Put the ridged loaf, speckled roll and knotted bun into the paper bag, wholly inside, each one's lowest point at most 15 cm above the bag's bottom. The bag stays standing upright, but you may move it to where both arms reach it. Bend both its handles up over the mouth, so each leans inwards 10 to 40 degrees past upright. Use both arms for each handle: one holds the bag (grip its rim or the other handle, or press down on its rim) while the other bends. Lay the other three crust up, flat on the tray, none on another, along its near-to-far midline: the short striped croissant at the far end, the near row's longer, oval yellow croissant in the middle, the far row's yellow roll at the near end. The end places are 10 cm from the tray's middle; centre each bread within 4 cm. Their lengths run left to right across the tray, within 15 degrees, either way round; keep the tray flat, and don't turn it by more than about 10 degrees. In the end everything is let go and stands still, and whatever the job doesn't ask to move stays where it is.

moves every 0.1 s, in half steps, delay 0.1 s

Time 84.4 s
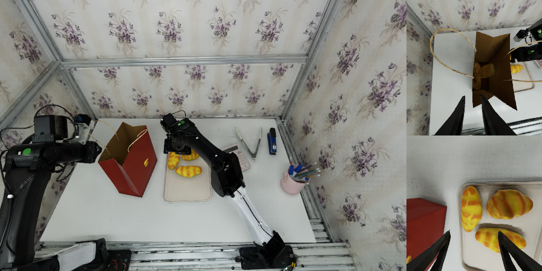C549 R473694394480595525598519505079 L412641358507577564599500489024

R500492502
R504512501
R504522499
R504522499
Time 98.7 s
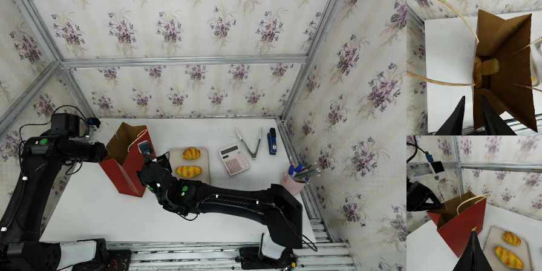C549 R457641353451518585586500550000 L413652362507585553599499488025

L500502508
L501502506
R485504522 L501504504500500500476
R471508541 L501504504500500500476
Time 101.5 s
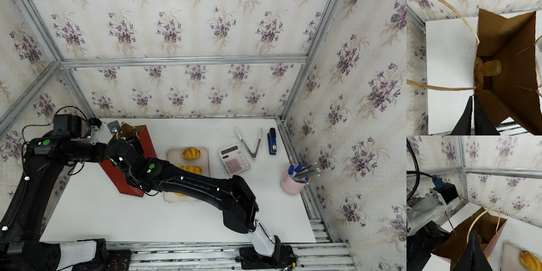C549 R432633366449518584586501551000 L412653363506584554599500488002

R484520507
R484520507 L500504500
R484520507 L500504500
R484520507
R487520505
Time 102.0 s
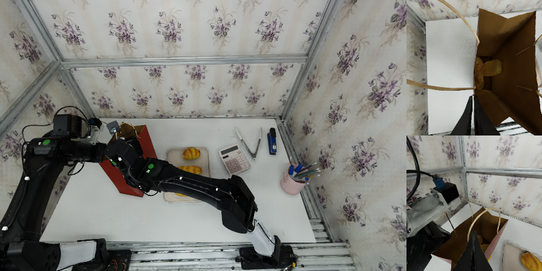C549 R431634367449518584586501551000 L412653363506584554599500488002

R493512503
hold
R502492500 L500504500
R502492500
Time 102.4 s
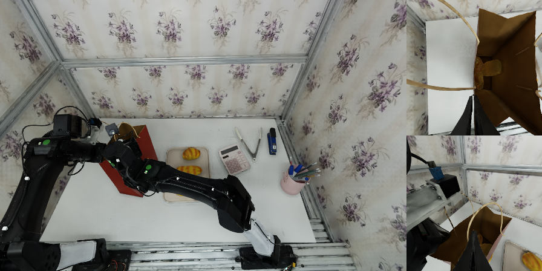C549 R430636367450519584586500551000 L412653363506584554599500488002

R502496502
hold
hold
hold
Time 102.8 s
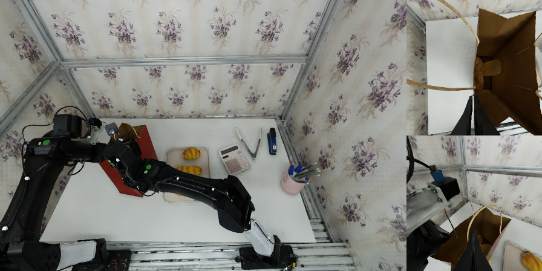C549 R430636367450519584586500551000 L412653363506584554599500488002

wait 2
R512496490500504500500
R525492478
R537488456 L500502500498500500517
R549480438 L500500500498500500517
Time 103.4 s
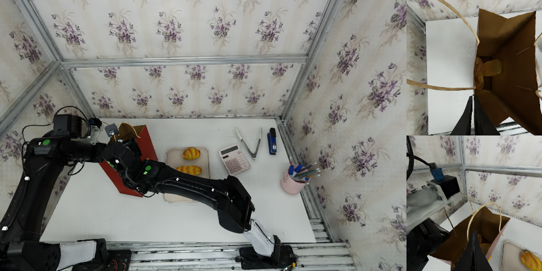C549 R431637366451520585587498550000 L412653363506584554599500488003

R552456433503502507500 L500500500498500500513
R554440435504504513500
R543448460502504513500 L501474496
R532466482500506510500 L500452492
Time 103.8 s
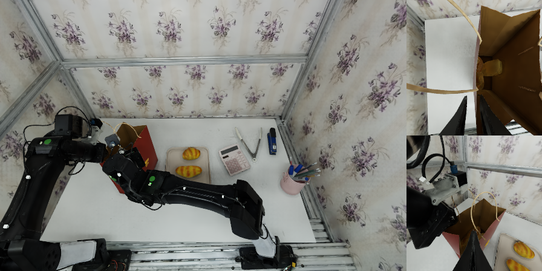C549 R435636355451520585586495551000 L412654363506585553599500488018

R511504496489496502500 L497438485506500499500
R495536495477488491500 L497432475511502498500
R483554493470480486500 L496442460517504497500
R471562490467476483500 L496438450525506495500
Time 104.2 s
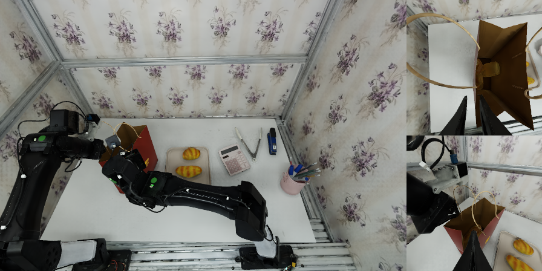C549 R436635353449524583585497553000 L412648363506583555599500488018

R475572501472482486500 L496446458523506496500
R484578509478488487500 L502466472515506497500
R491572513485492491500 L492490498522518492500
R493560515491496496500 L477504514531528486500
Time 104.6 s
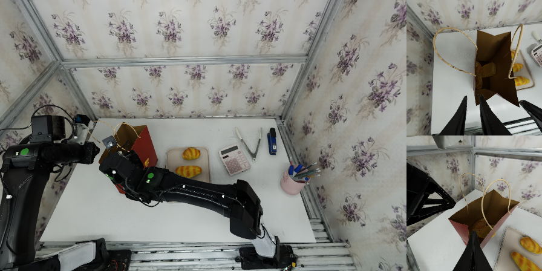C549 R432642353444535576580498560000 L411641357509577564599500487018

R498546512492498498500 L460502525555544478500
R496536509494498499500 L464482538579560473500
R499526506 L471470545593572474500
R501520506 L478458547601578475500
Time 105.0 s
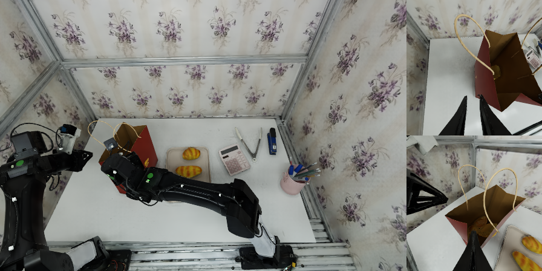C549 R431646354444537574579498561000 L400650359525563574597489477018

R501520506 L490452541593572482500
R501522506 L496450528582560486500
R503518507 L510444510562544496500
R501510504 L513446498545528501500
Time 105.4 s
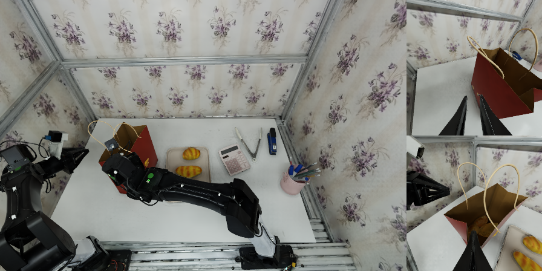C549 R431648354444538574579498561000 L395651367552530580585489449018

R502510502 L512454492528518504500
R502508500 L508468491518510502500
R502510498 L504476491512508500500
R502508498 L502480492508506500500
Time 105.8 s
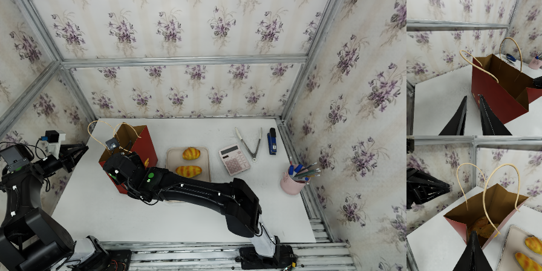C549 R431648355443537573579500561000 L396647367558521579581497441018

R502510498 L502484492506504499500
R502508498 L503488496
R502508498 L502488498
R502508498 L500492500
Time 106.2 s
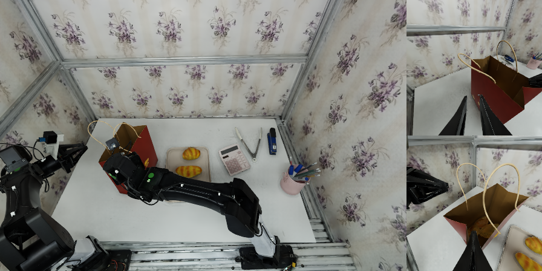C549 R431648355443537573579500561000 L397646366560518578580499440018

R502508498 L500492500
R502508498 L500496500
R502508498
R502508498
